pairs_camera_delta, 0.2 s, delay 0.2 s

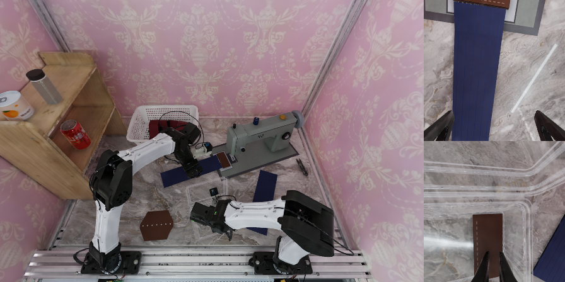R 51 304 816, 13 24 96, 94 -34 -4, 13. L -83 116 908, 23 54 81, 47 67 -58, 94. Camera 867, 0 -63 -77

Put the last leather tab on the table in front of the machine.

R: position x=+4 y=+10 z=+12 rotation rx=-0.5 ry=+0.7 rz=-1.0 grip=-1 | L: position x=-46 y=+0 z=-35 rotation rx=+3.1 ry=-0.5 rz=-7.3 grip=+1
